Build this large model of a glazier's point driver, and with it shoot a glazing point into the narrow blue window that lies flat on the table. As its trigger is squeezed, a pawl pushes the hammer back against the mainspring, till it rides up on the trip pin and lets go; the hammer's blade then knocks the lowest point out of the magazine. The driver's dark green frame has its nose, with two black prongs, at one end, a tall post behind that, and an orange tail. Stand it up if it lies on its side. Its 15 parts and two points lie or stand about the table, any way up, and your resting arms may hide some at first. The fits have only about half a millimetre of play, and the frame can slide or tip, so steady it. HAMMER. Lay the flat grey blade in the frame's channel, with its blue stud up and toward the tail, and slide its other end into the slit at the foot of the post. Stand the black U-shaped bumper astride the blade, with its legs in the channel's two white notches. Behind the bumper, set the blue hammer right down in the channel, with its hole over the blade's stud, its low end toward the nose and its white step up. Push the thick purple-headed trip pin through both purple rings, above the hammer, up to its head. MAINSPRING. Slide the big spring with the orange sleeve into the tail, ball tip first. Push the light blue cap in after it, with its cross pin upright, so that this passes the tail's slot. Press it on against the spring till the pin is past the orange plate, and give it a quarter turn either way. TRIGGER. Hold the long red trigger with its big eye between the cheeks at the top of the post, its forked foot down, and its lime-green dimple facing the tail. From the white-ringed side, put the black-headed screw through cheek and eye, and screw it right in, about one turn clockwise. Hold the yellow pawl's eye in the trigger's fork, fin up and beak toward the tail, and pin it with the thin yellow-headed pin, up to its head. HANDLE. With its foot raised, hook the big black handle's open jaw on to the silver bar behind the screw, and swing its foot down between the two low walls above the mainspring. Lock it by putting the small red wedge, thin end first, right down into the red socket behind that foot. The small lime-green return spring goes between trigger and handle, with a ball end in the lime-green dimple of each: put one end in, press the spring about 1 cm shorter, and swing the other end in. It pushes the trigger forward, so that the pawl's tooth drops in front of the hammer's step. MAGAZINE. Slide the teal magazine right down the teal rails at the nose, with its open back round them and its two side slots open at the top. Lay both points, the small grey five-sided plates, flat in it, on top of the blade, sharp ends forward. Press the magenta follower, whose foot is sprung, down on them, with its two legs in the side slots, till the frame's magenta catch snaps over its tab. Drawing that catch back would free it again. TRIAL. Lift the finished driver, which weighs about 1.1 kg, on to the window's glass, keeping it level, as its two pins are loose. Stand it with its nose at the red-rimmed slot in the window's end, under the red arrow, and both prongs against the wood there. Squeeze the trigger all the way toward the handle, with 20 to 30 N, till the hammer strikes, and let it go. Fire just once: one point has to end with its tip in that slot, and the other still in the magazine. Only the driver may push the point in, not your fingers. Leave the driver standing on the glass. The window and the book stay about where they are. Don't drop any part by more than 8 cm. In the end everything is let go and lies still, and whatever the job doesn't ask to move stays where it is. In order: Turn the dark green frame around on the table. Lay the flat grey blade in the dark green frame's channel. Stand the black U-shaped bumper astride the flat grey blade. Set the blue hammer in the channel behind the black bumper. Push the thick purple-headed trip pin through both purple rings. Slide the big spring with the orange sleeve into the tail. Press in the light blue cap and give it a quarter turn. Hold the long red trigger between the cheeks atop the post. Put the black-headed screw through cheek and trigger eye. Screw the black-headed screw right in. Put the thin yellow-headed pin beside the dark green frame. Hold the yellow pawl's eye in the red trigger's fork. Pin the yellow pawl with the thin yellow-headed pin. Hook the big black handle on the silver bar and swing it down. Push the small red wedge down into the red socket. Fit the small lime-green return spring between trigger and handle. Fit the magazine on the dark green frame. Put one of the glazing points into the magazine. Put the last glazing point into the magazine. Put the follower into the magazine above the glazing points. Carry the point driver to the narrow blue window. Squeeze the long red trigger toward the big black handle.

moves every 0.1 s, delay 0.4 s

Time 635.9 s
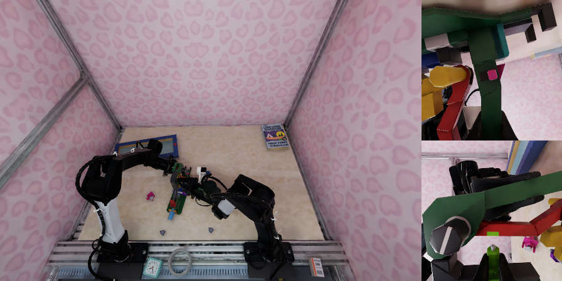C550 R461688348412506548505600498012 L468696365590542491520477595017

R499501504499494500490
R499501504499494500490
R499501504499495499490
R499501504499495499490
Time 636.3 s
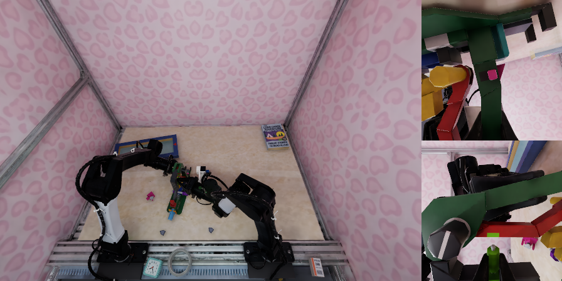C550 R461688348410506543506600498012 L468696365590542491520477595017

R499501504499495499490
R499501504500495499490
R499501504500495500490
R499501504500495500490
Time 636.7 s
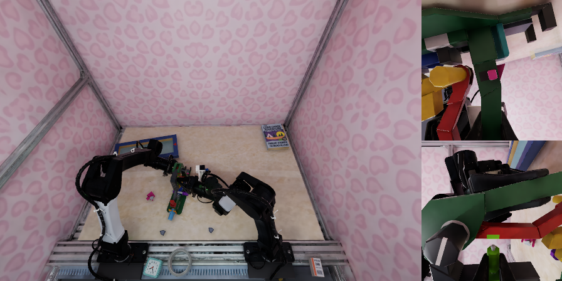C550 R461688348408506538506600498012 L468696365590542491520477595017

R499501504499495500490
R499501504499496500490
R499501504499496499490
R499501504499496499490
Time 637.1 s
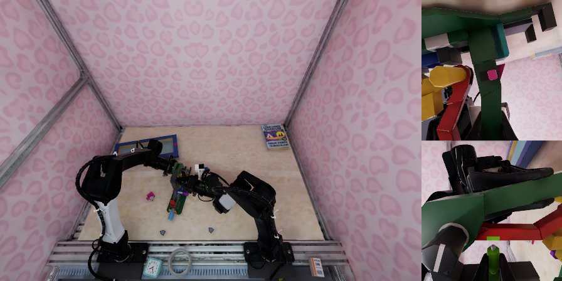C550 R461688348406506533506600498012 L468696365590542491520477595017

R500501504
R500501504
R500501504
R500501504
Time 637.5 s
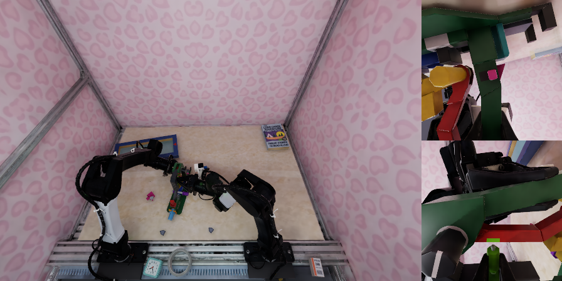C550 R460688348405506529506600498012 L468696365590542491520477595017

R500501504
R500501504
R500501504
R500501504
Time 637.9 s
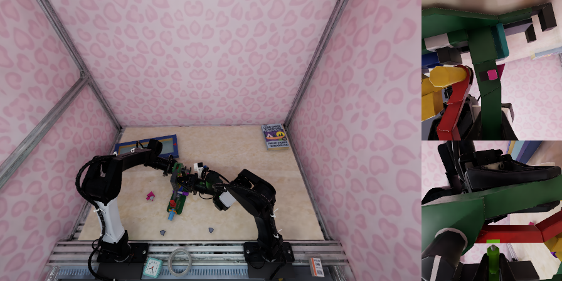C550 R460688348404506527506600498012 L468696365590542491520477595017

R500501503
R500501503
R501501502
R501501502
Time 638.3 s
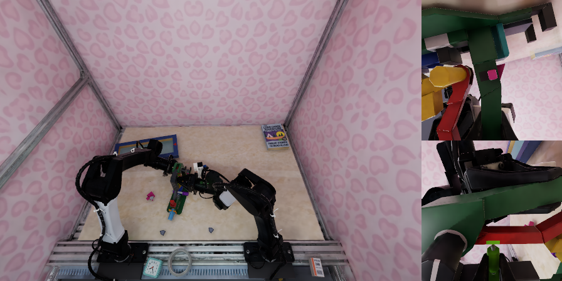C550 R460688348404506526506600498012 L468696365590542491520477595017

R501501502
R501501502
R501501502
R501500502
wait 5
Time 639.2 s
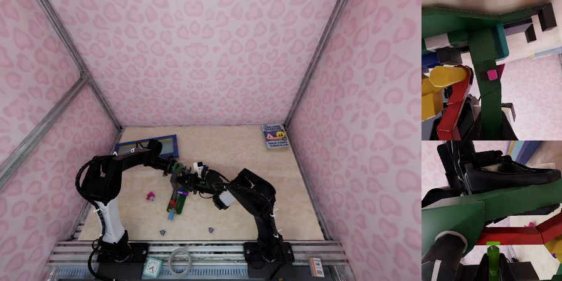C550 R460688349404506527506600498012 L468696365590542491520477595017

R500501501
R500501502
R500501503
R500501503
R500501503
R500501503
R500501504
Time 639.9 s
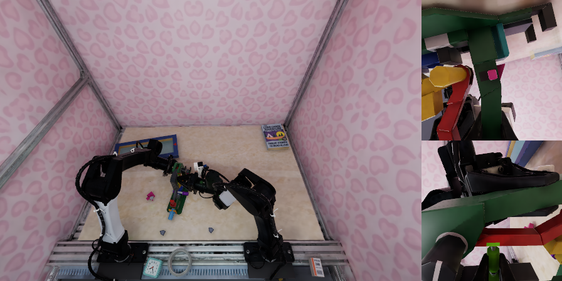C550 R460688349404506528506600498012 L468696366590542491520477595017

R500501504
R499501502
hold
hold
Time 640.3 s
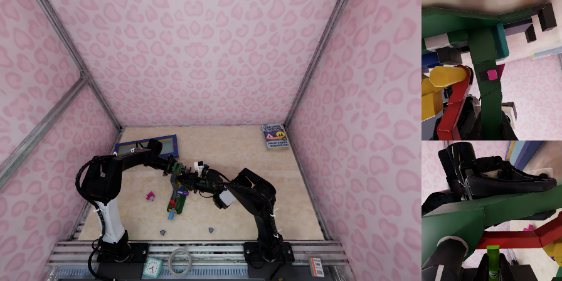C550 R461688350404507528506600497012 L468696366590542491520477595017

hold
R499501501
R500501502
R500500500500500500490
R500500499
hold
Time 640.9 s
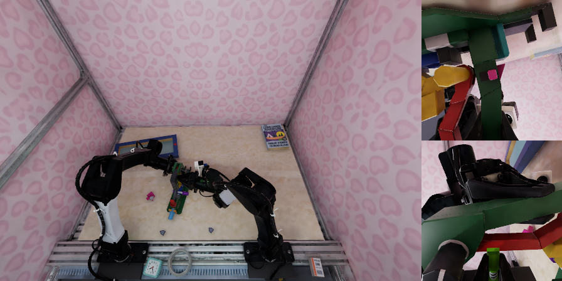C550 R461688351404507528506600498012 L468696366590542492519477595017

hold
hold
hold
hold
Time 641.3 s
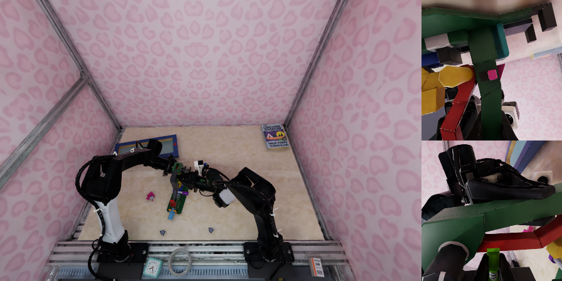C550 R461688351404507528506600498012 L468696366590542492519477595017

hold
R500501499500501500514
R500501499500501500508
R500501499500501500506
R505500505
R507499508500503500500 L498501501
R506499507500503500500 L498501501
R505499506 L498500501
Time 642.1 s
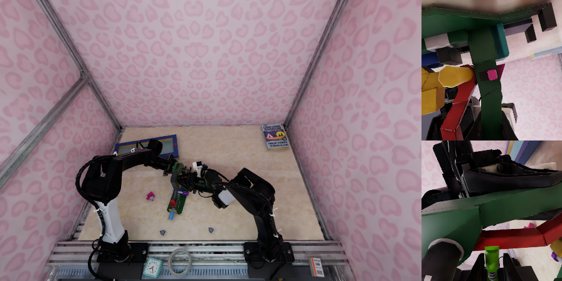C550 R458688348403507525507600497020 L469696366590542491520477595017

R504499503 L498501501
R502498502
R501498501
R501497501
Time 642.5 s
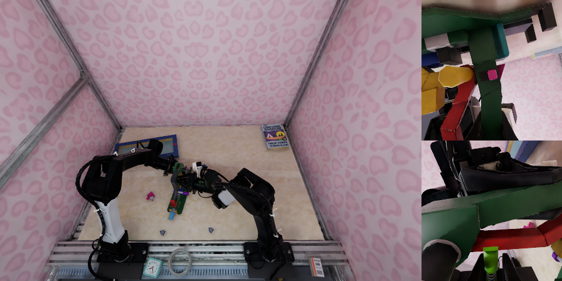C550 R459688349404507526507600497020 L469696366590542491520477595017

R501498501
R501498501
R501498501
R501498501
R501498501
R501498501
R500498501
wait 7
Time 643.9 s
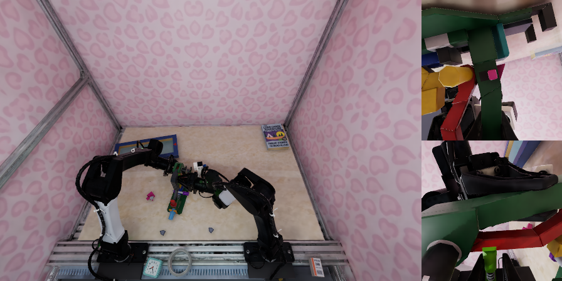C550 R460688350404508527507600497020 L469696365590542491520477595017

L500501500500500500514
L500501500500500500513
L500501500500500500511
R499498499 L497510499500499504500
R500498500 L496511499500499504500
R500498500 L497510499500499504500
R499498499 L497510499500499504500
R500498499 L497510499500499504500
